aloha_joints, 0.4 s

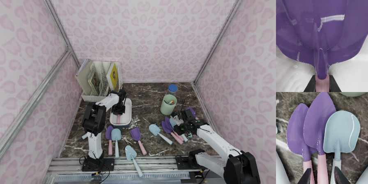R joints 13 61 34 -43 -5 -14, 211 -240 64, 30 16 -94, 47 -88 0, 33. L joints -19 114 83 -61 -4 -18, 346 202 43, -2 8 -100, 0 -100 -8, 20. Camera -119 60 894, 64 -2 -77, -2 -100 1
[-0.332, 1.982, 1.451, -1.069, -0.076, -0.316, 0.23, 0.226, 1.068, 0.594, -0.756, -0.088, -0.240, 0.37]

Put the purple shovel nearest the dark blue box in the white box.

[-0.328, 1.977, 1.432, -1.063, -0.078, -0.312, 0.00, 0.226, 1.068, 0.594, -0.756, -0.088, -0.240, 0.35]
